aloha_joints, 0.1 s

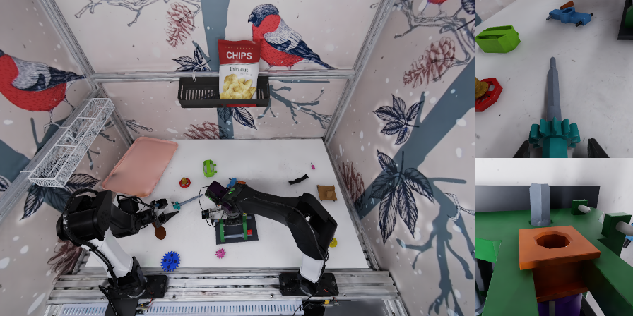R joints 53 102 73 -51 12 -43, 238 -36 83, 25 3 -97, 96 10 25, 32. L joints 15 105 21 36 60 60, 303 232 26, 53 -75 -39, -85 -47 -25, 45. Camera -127 -58 881, 64 0 -77, -1 -100 -1
[0.259, 1.826, 0.360, 0.622, 1.039, 1.051, 0.46, 0.932, 1.779, 1.268, -0.882, 0.205, -0.756, 0.33]

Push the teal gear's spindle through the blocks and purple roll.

[0.261, 1.840, 0.360, 0.650, 1.033, 1.039, 0.47, 0.932, 1.779, 1.268, -0.882, 0.205, -0.756, 0.00]
